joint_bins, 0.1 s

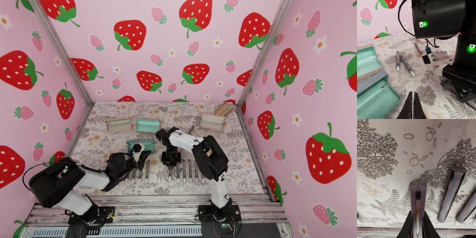R joints 42 114 80 -65 -11 43, 224 -66 36, -23 5 -97, -5 -100 -4, 13. L joints -40 89 15 63 7 1, 274 54 111, 67 -71 -20, -73 -69 1, 3. Camera -148 -78 893, 65 -3 -76, -2 -100 3

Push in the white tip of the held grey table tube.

128 129 127 129 129 128 0 128 128 127 129 128 128 9
